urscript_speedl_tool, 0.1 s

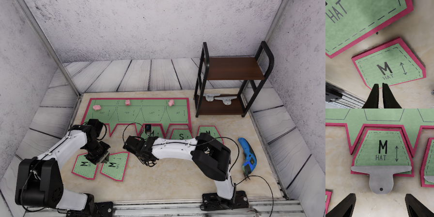R -90 817 400, -3 80 59, 100 3 2, 73. L -307 826 326, 16 98 -10, 52 0 85, 4. Camera 892, -2 79 62, 100 3 0

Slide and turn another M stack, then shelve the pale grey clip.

speedl(in_tool([-0.005, -0.002, 0.058, 0.00, 0.02, -0.02]), a=5) # right
rq_move(40) # right
speedl(in_tool([0.000, 0.000, 0.000, 0.00, 0.00, 0.00]), a=5) # left
rq_move(245) # left
